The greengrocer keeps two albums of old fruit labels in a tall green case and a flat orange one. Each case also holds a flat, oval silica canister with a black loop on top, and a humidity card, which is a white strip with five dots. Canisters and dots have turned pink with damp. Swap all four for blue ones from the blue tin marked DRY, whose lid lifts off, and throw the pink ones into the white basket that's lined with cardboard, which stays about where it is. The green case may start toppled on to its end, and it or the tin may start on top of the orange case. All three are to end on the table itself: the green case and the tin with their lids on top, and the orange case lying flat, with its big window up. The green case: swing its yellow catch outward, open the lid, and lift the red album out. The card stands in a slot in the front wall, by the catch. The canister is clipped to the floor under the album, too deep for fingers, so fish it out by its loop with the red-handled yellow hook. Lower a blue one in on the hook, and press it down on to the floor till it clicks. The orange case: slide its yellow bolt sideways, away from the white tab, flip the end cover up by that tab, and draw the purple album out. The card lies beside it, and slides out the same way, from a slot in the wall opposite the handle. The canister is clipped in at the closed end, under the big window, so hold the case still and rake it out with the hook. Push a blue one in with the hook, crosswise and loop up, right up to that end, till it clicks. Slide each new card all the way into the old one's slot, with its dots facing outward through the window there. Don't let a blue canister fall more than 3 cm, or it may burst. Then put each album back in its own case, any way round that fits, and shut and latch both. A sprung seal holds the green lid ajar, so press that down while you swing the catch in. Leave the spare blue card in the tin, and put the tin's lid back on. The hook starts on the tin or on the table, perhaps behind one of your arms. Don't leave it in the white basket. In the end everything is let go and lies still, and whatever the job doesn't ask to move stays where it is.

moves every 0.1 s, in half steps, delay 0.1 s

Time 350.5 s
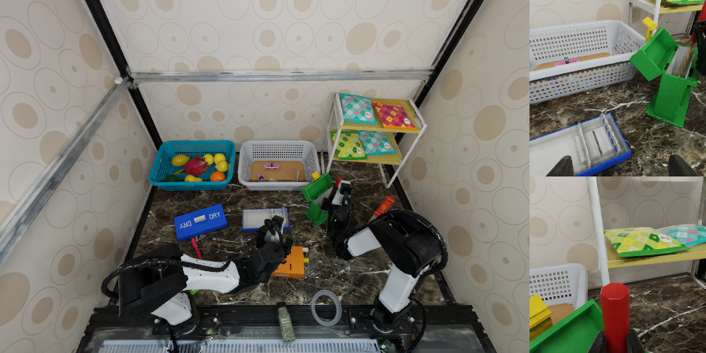C551 R572678385518495598598503482015 L519682344534524591594500465065

R505490506488498492490
R507480507490498493490
R510468510495500494490
R509470508496502495490
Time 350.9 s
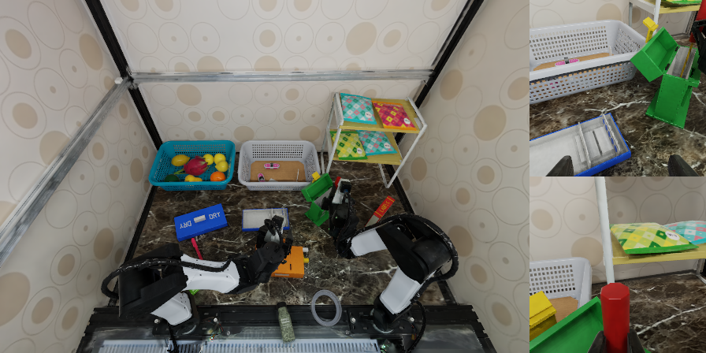C551 R572678385514500599599501486015 L519682344534524591594500465065

R507470507
R508424506506504499490
R510378502510506500490
R512344501512506501490
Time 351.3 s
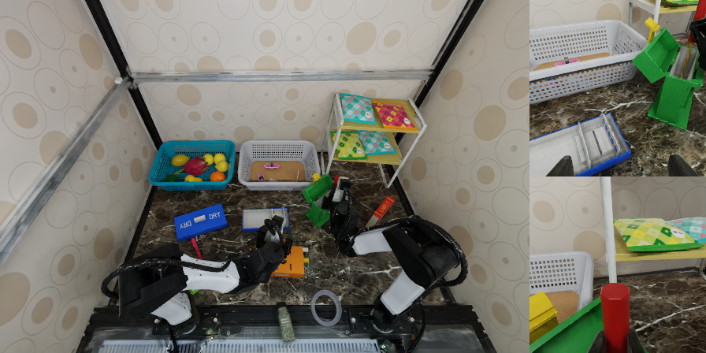C551 R571677386512505599599498488015 L519682344534524591594500465065

R512358504518506503490
R513360502517506504490
R512376501508506498490
R513360499507506500490
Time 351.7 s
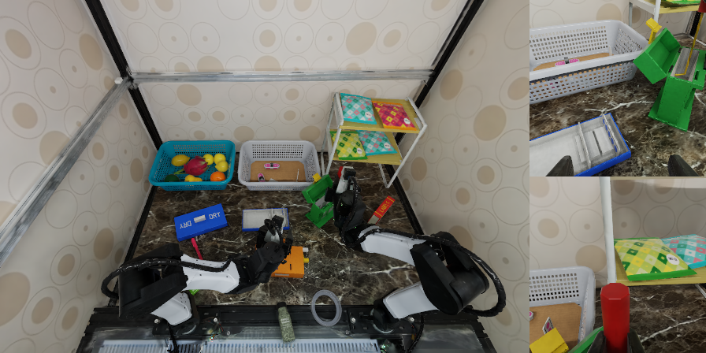C551 R571665386512506599599497488015 L519682344534524591594500465065

R529358486498506506490
R544378472484506509490
R553428459469508510490
R553468452462506510490
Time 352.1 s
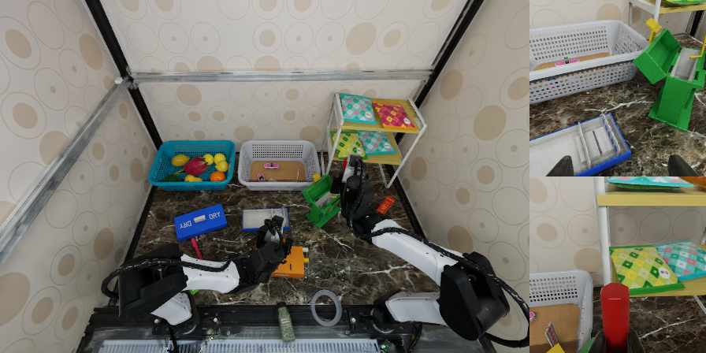C551 R574652385513515598599496488015 L519682344534524591594500465065

R545508449456506511490
R539524447453506511490
R532524447458506515490
R528516449463506515490
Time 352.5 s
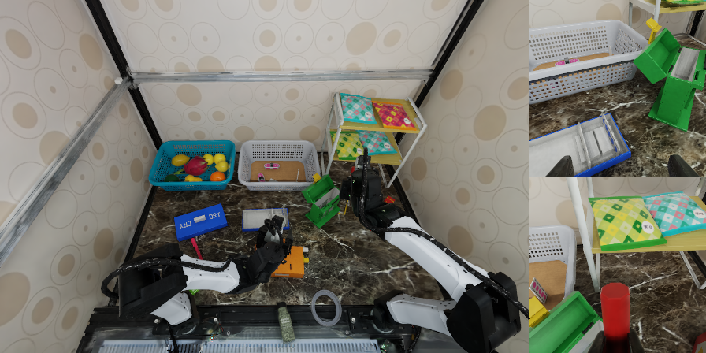C551 R580661377515544588599495486015 L519682344534524591594500465065

R524516451467506516490
R521516456469506517490
R514492473484504513490
R510498478484504513490
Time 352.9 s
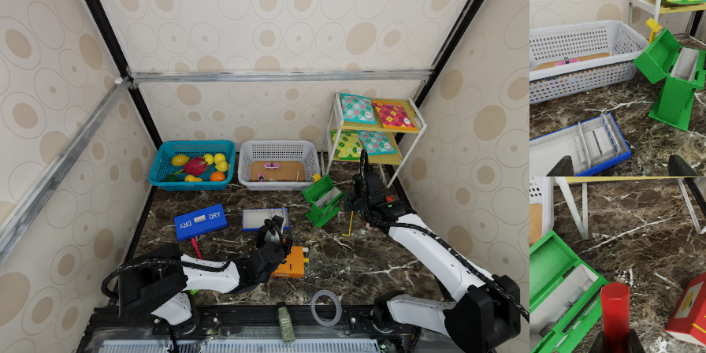C551 R584673368514568572599496485015 L519682344534524591594500465065

R506508480482504512490
R507498490489504509490
R505506489486504510490
R505512489483504510490
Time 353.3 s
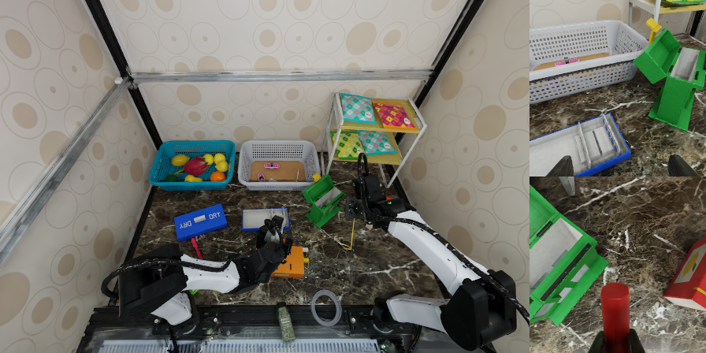C551 R586682361512581558599497484015 L519682344534524591594500465065

R506504495489504509490
R507514493484504509490
R506520492483502510490
R505516496487502508490
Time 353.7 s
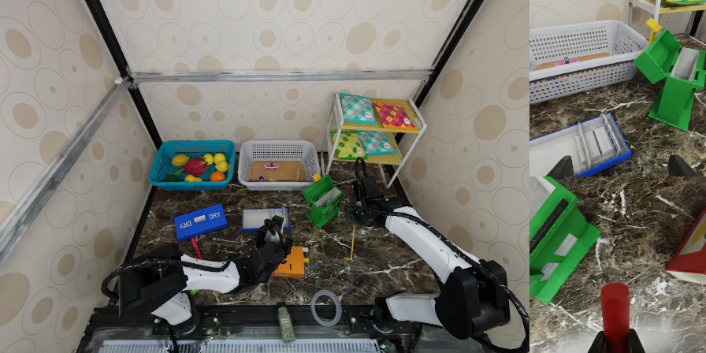C551 R587691357509590543598498482015 L519682344534524591594500465065

R506526495483502507490
R506536492480500508490
R506532495483500507490
R507540493480500508490
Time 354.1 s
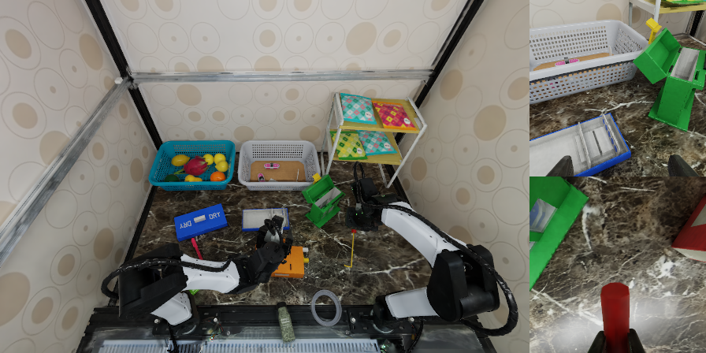C551 R588700353506596527598500479015 L519682344534524591594500465065

R506544492477498508490
R506542495478498507490
R504538498482496505490
R501526506489494505490
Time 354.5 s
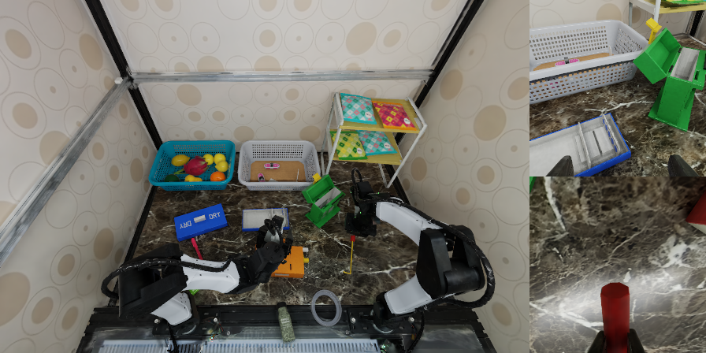C551 R589710349502600509597500476015 L519682344534524591594500465065

R502520511492494504490
R504516515495494504490
R504508519499494502490
R503500524503492502490
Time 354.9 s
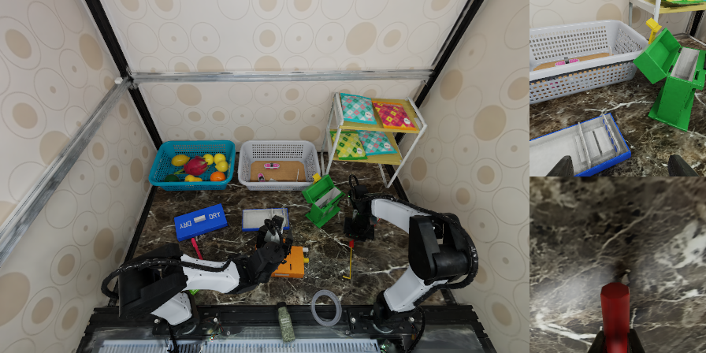C551 R589717346500600498597499475015 L519682344534524591594500465065

R502492528507492500490
R504494529509492501490
R502500528509494501490
R502506528509494501490
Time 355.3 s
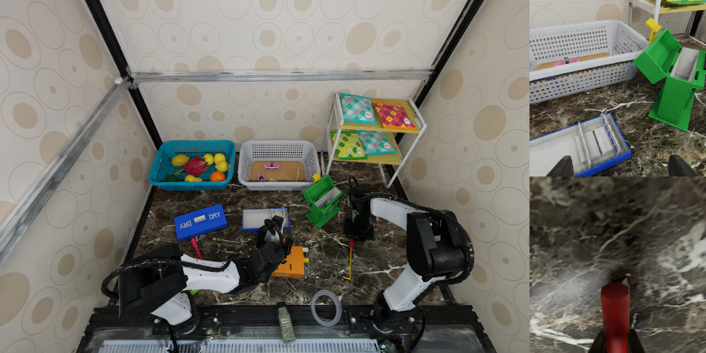C551 R589718346499600496597500475015 L519682344534524591594500465065

R502510528508494498490
R502510528508494498490
R502510528508494498490
R502510528510494500490
R502510528510494500490
R502510528510494500490
R502510528510494500490
R502510528510494500490
R502510528510494500490
R502510528510494500490 L524500519492512504500
R502510528510494500490 L548498536483522510500
R502510528510494500490 L550496537483522510500
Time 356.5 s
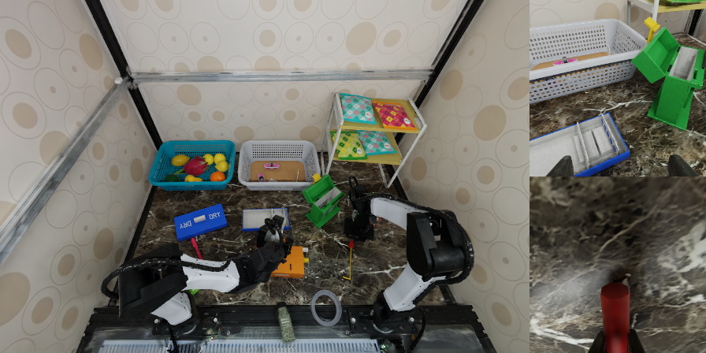C551 R589718346499600496597500475015 L520682346535526590593500464065

R502510528510494500490 L564506537479528517487
R502510528510494500490 L568528532473536525487
R502510528510494500490 L557534527476530525493
R502510528510494500490 L558532528474532523489
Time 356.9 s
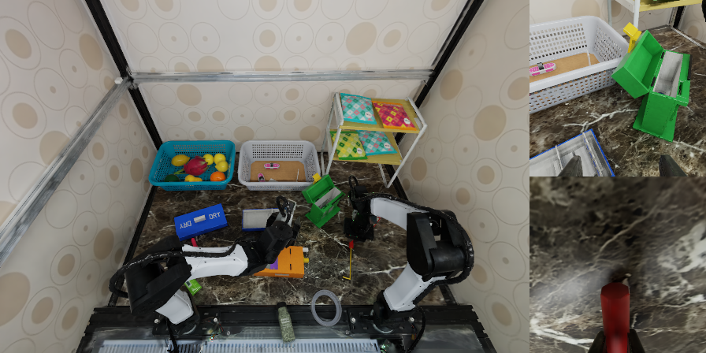C551 R589718346499600496597500475015 L529679354543534583589499454053

R502510528510494500490 L566530528472536527489
R502510528510494500490 L555526526475532522494
R502510528510494500490 L552522526475532522494
R502510528510494500490 L548528519475532522494
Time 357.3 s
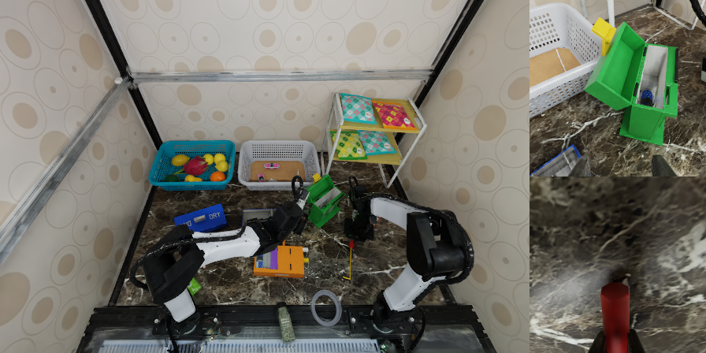C551 R589718346499600496597500475015 L538680360550546573582501443041

R503510527510494500490 L550526522475530522500
R502510528510494500490 L534526511481522516500
R502510528510494500490 L525526505483520515500
R502510528510494500490 L522526503484518513500
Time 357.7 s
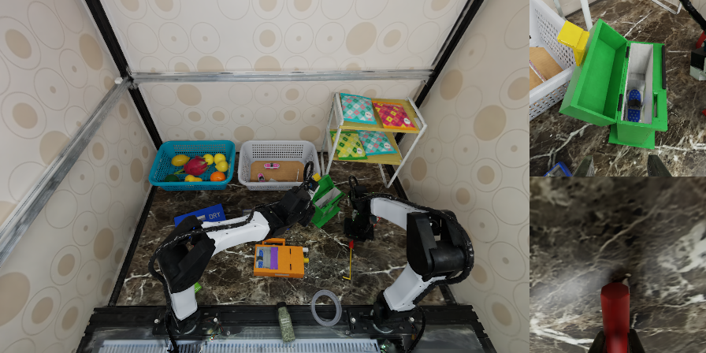C551 R589718346499600496597500475015 L545680364555556563575501434037

R502510528510494500490 L525520513485516511500
R502510528510494500490 L520516514488514511500
R502510528510494500490 L518514510489514509500
R502510528510494500490 L514516507489512509500
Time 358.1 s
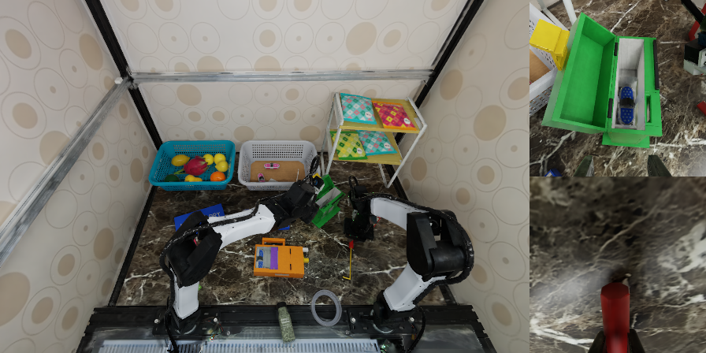C551 R589718346499600496597500475015 L548682366556561556571500429037

R502510528510494500490 L514516507490512508500
R502510528510494500490 L513516509490510508500
R502510528510494500490 L512514508493508507500
R502510528510494500490 L507512505494506505500
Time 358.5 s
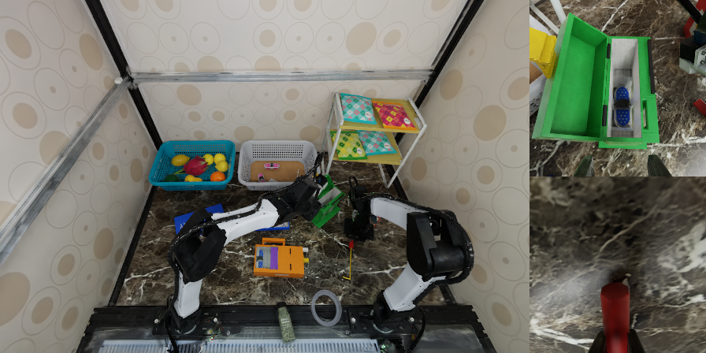C551 R589718346499600496597500475015 L550682367557564551567499426037

R502510528510494500490 L503512502495506504500
R502510528510494500490 L501512503495504504500
R502510528510494500490 L501510506
R502510528510494500490 L503508507
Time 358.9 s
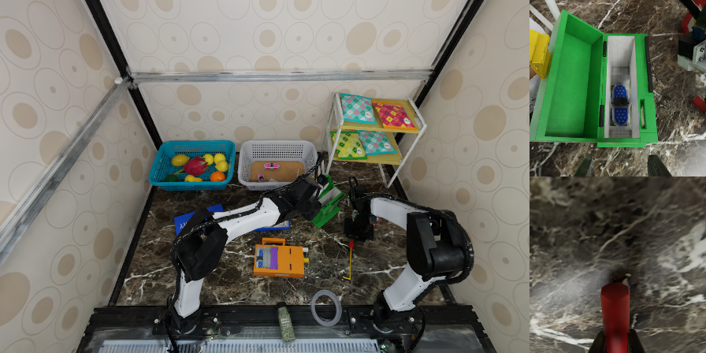C551 R589718346499600496597500475015 L551683367557566549566499425037

R502510528510494500490 L503506507
R502510528510494500490 L501506506
R502510528510494500490 L499504502
R502510528510494500490
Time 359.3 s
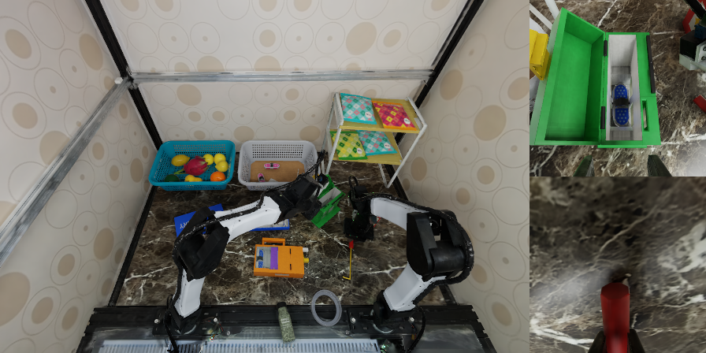C551 R589718346499600496597500475015 L551684368557567548566499425037

R502510528510494500490
R502510528510494500490
R502510528510494500490
R502510528510494500490
R502510528510494500490
R503488524510494500490 L484472506503504499500
R504466519510494500490 L466444511503508499500
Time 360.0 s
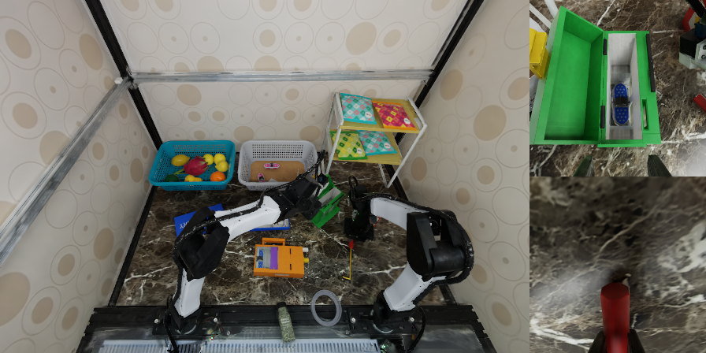C551 R589718346499600496597500475015 L551684368557567548565499424037

R502446518517492497490 L451418515504510498500
R504428519525490495490 L442392513505512496500
R502410526541488494490 L442372503506516495500
R502406528553486490490 L446368497507518493500
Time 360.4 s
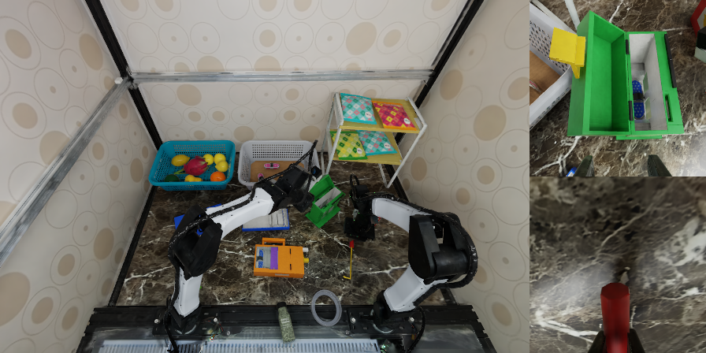C551 R589714347498600500597501475015 L544678373556569546564499423037

R501406530556486485490 L463404487503516495500
R501404537557486484490 L478446480501512498500
R501396554561488482490 L491478474498508499500
R502388560564490481490 L495486475498506499500
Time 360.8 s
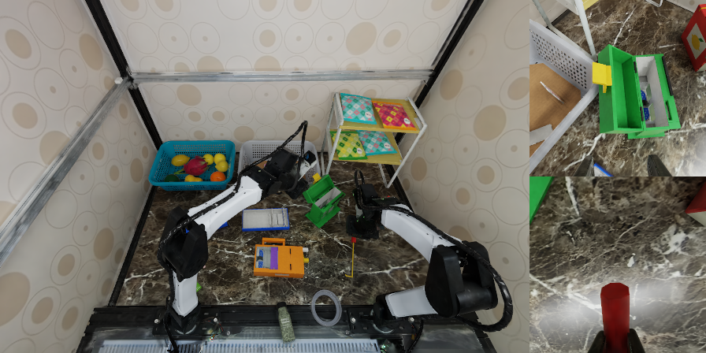C551 R587703347501598520598503481015 L539665375560566545560500420037

R505408552550494484490 L496482481
R507406553550494484490 L497480483
R506398558553496483490 L496480485
R503396558552496485490 L496484488
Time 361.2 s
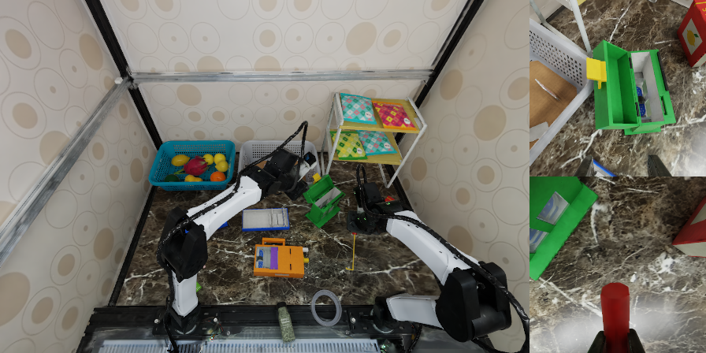C551 R586695351505593537599500485015 L538664373561566543558499419037

R500380563558496487490 L497494493
R501368569561496486490 L499506497
R499370568560496488490 L501512503
R498356574565496487490 L502510501
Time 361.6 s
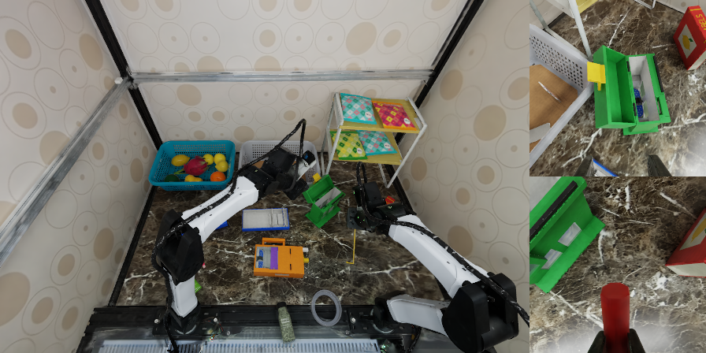C551 R586687354509587549599497488015 L537662372562565544558499419037

R498348577568498486490 L501506503
R499366568558498489490 L503504502
R502374560555500492490 L502504504
R500366560559502492490 L503504502
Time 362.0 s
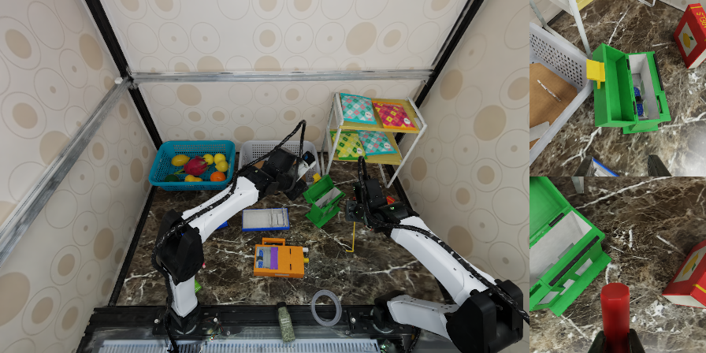C551 R584679360511578562599494490015 L537662372562565543558499419037

R495348567568500489490 L502504504
R497356561563500493490 L502504504
R502366553557502495490 L501504503
R500358556562504494490 L501504503
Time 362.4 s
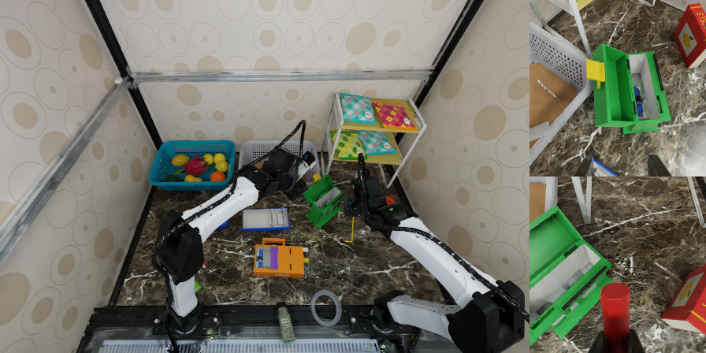C551 R583673365512568572599491491015 L537662372562565543558499419037

R493344566572504494490 L503504502
R493352559567504495490 L503504502
R492354560570506497490 L501502503
R492360560573506497490 L501502503
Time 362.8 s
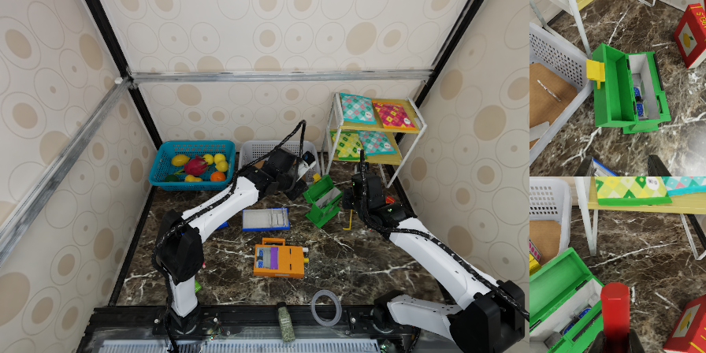C551 R581665371513555582599490491015 L537662372562565543558499419037

R483368566580506497490 L501502503
R483382564577506497490
R490388549568508501490
R493386541568508503490
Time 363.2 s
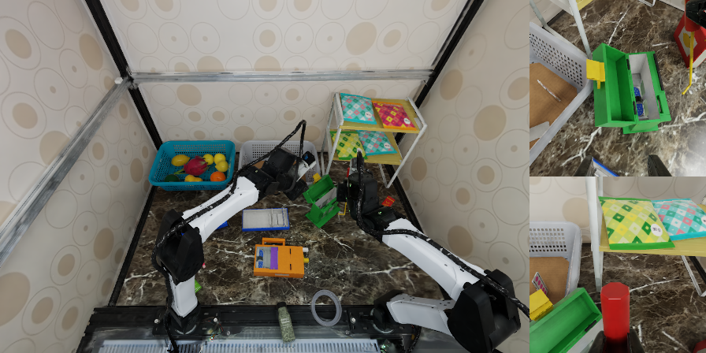C551 R577661379513537592599488491015 L537663372562566543558499419037

R493386534568508508490
R496398527560508508490
R498406520555508509490
R501406513552508509490
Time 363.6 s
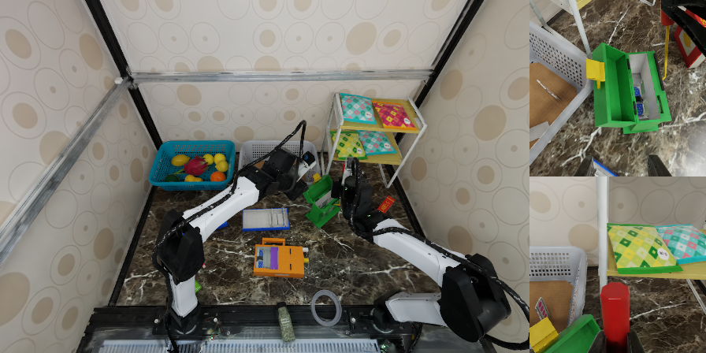C551 R574660384512523597599489490015 L538663372562566543558499419037

R503408509549508510490
R500410507549506514490
R499410504549504517490
R498412503548504519490
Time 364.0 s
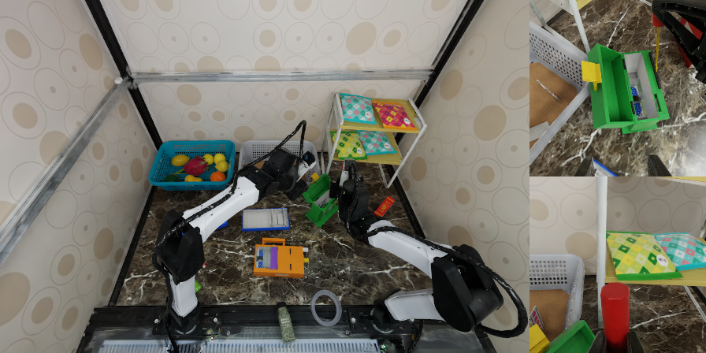C551 R574661386514516598598487488015 L538663372562566543558499419037

R499410502546502517490
R499404502542502517490
R497398501541500518490
R496396499539500517490
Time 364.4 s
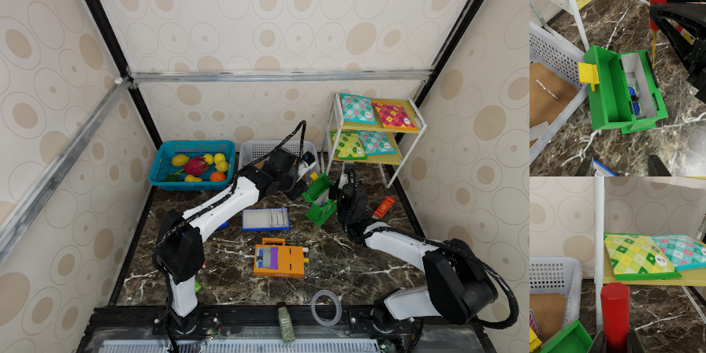C551 R575663386516512598598487486015 L538663372562566543558499419037

R497398501539500517490
R497398501539500517490
R496400499538500519490
R496408499535500517490
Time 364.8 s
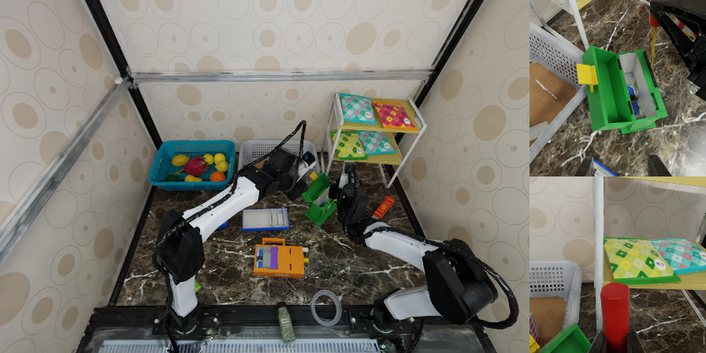C551 R575661386516510598598488485015 L538663372562566543558499419037

R497416498530500516490
R498426499526500515490
R497438501523500513490
R499450502519500511490
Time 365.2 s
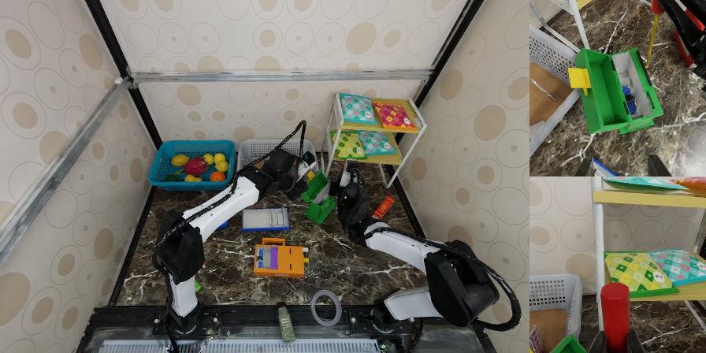C551 R574657386516504599598491485015 L538663372562566543558499419037

R502452501518500510490
R503458502516500509490
R504466501513500506490
R506478499508502503490
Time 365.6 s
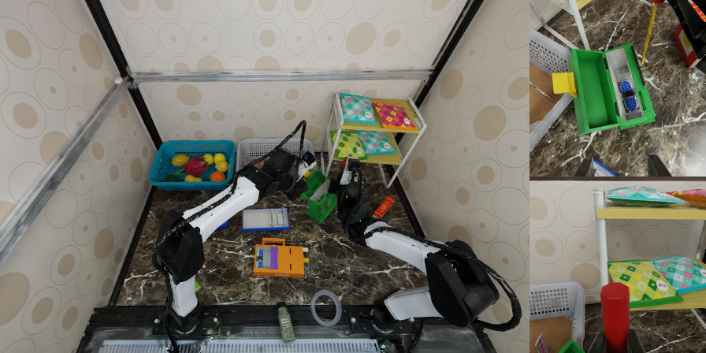C551 R573653387515499599599496485015 L538663372562566543558499419037

R507488497
R506494499
R506494499
R506496499
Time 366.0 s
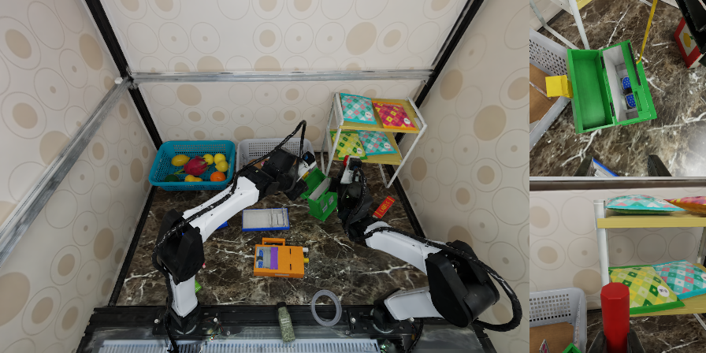C551 R573651387515497599599497485015 L538663372562566543558499419037

R506496499
R503498499
hold
hold
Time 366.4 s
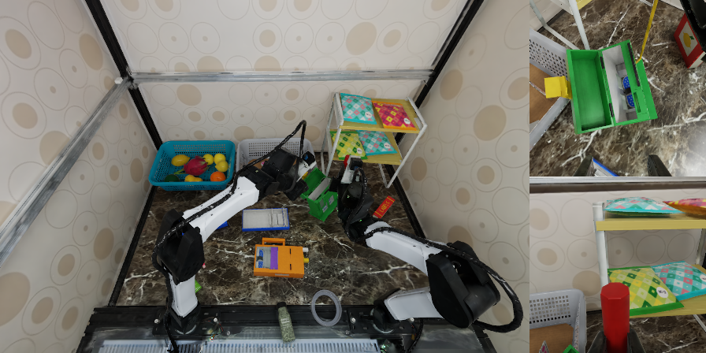C551 R573651386515497599599498485015 L538663372562566543558499419037

hold
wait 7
R505506503
R510510507
R510514510
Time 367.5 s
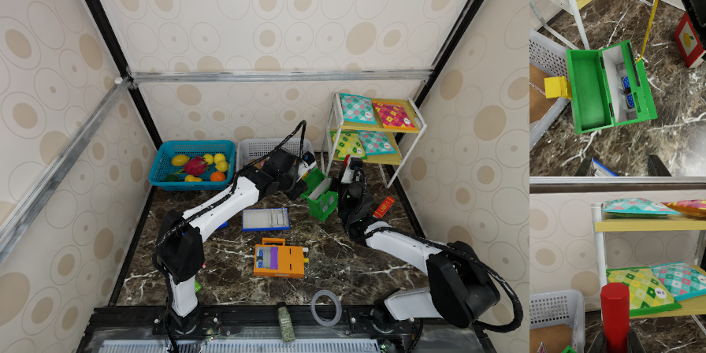C551 R574650387516497599599497484015 L538663372562566543558499419037

R512518511
R510522510
R509528508
R507536507496494499490
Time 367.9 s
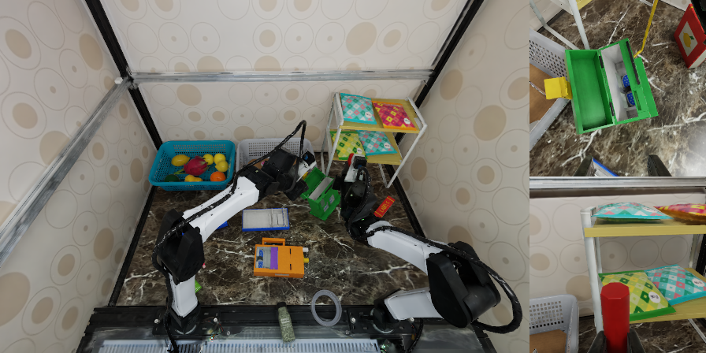C551 R577649387518495598598498482015 L538663372562566543558499419037

R507542505494494498490
R502558501488492496490
R504586498475494490490
R508606496467496487490
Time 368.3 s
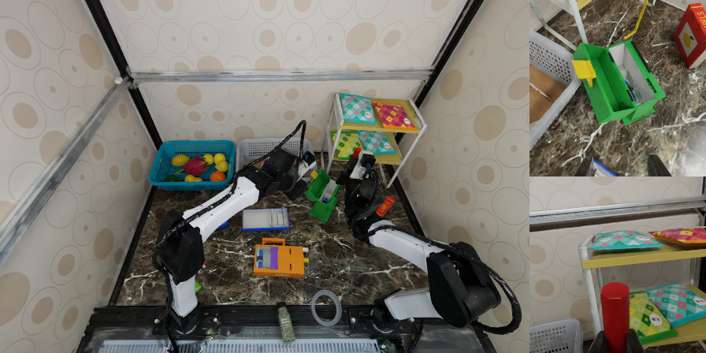C551 R579641387517483597599506484015 L538663372562565543558499419037

R509620494463496487490
R509632494460496484490
R509638494458498483490
R509638494458498483490
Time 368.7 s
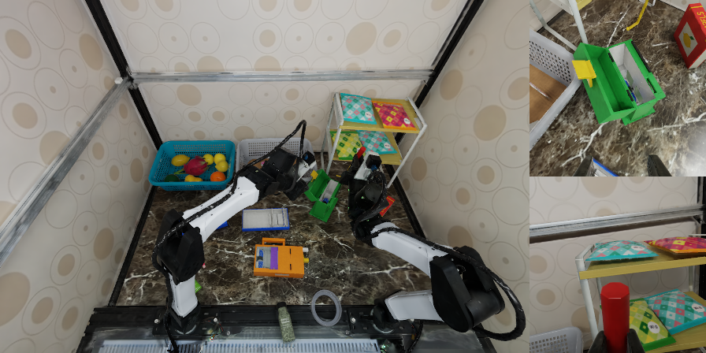C551 R581639386517479596599507484015 L538663372562565543558499419037

R509636494457498485490
R507632497457498485490
R504632498457498485490
R504638498457496485490
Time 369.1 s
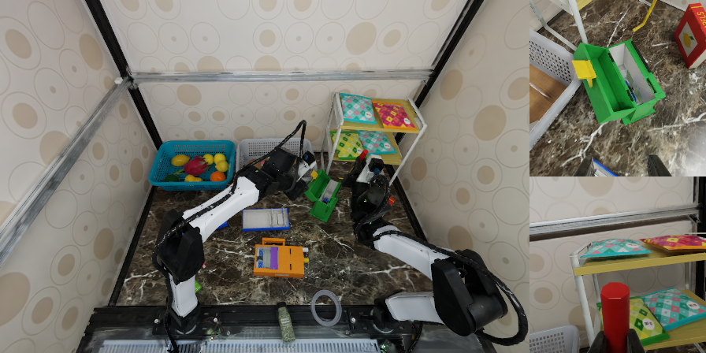C551 R583640384517479596598508484015 L538663372562565543558499419037

R504640498455498484490
R503640499455498484490
R500640500457498485490
R500638500457498485490
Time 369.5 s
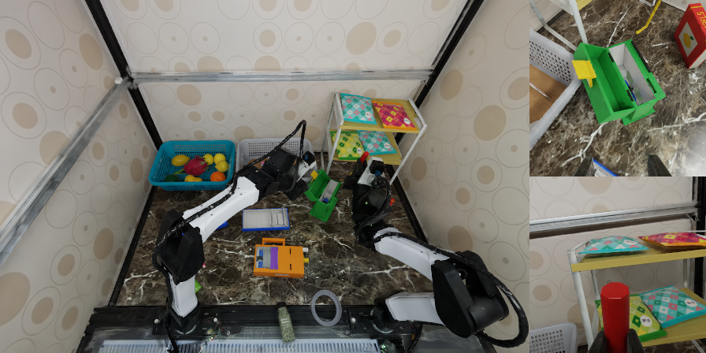C551 R584642383517479596599507485015 L538663372562565543558499419037

R501638503457498485490
R499634504457498485490
R499634504455498484490
R498636506455498484490
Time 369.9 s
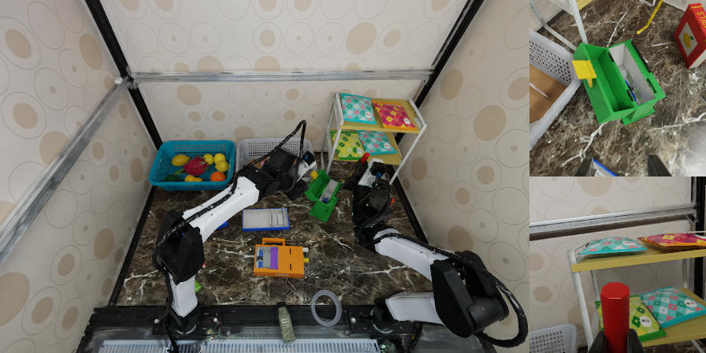C551 R584642383517478596599508485015 L538663372562565543558499419037

R498638506453498484490
R497628508457498485490
R494604508463498487490
R497578505471500490490
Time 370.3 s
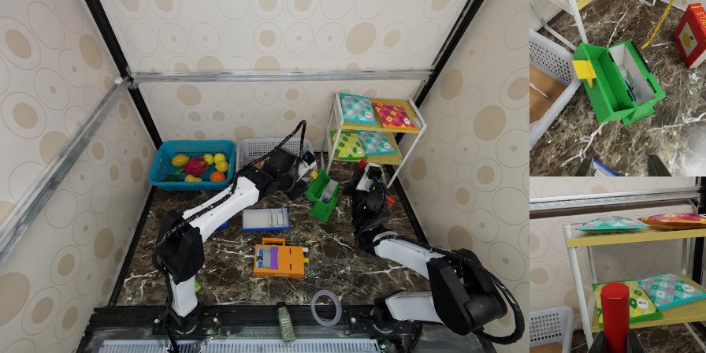C551 R584651383515486598599503485015 L538663372562565543558499419037

R498550503478500492490
R499536502483500496490
R499526502488500496490
R500514500494500498490
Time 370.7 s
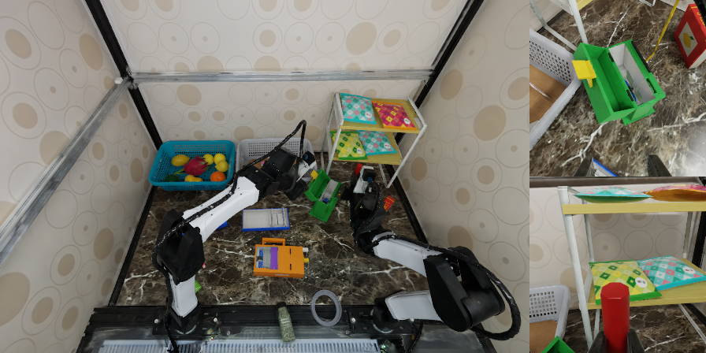C551 R584658383515494599599499485015 L538663372562565543558499419037

R500506500
hold
R500496500
R500496500
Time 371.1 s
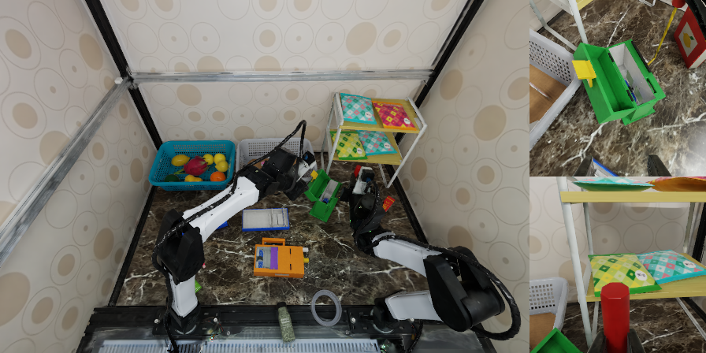C551 R584660383515497599599497485015 L538663372562565543558499419037

R500496500
R500496500
R500496500
R500496500
R500494500
R500494500
R500496500
R500496500
R500496500
R510494492
R521492488
R519474486
R515448489
R506434492
